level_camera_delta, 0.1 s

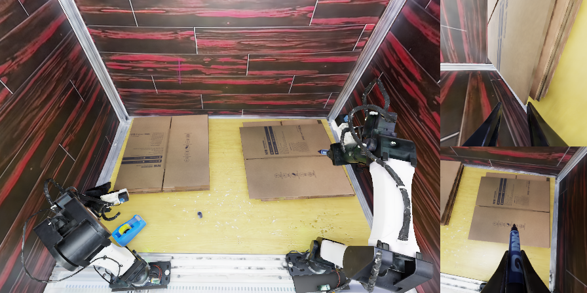R 368 584 418, -9 82 57, 99 0 15, 18. L -456 806 403, 6 48 87, 16 86 -49, 40. Camera 874, 0 79 61, 100 1 0

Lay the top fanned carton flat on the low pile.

R500500500500500500482 L511500472494497489515
